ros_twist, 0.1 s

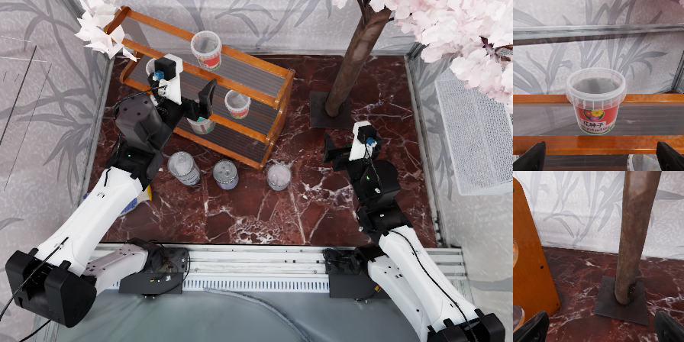R 322 -226 212, 96 18 -20, 19 -98 0, 92. L 409 147 324, 91 -41 -10, -41 -91 1, 93. Camera 20 -3 855, 29 1 -96, 1 -100 0

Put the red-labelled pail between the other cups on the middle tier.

right_twist: {linear: {x: 0.006, y: -0.022, z: 0.013}, angular: {x: 0.02, y: -0.01, z: -0.03}}
right_gripper: {position: 0.093}
left_twist: {linear: {x: -0.001, y: -0.003, z: 0.000}, angular: {x: -0.03, y: 0.02, z: 0.00}}
left_gripper: {position: 0.093}
